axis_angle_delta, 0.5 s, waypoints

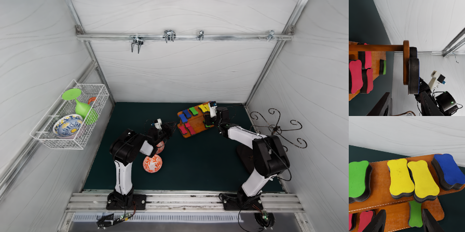R 481 -173 163, 85 24 -47, 26 -96 -1, 47. L 415 53 141, 71 -70 -1, -1 -2 100, 40. Camera -150 53 875, 66 0 -75, 0 -100 0

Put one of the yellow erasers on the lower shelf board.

right position: -0.2 -4.3 -0.2; rotation: -0.03 0.42 -0.91 16.9; gripper: 5.5
left position: 0.0 0.0 0.0; rotation: -0.03 -0.98 -0.18 0.1; gripper: 4.0
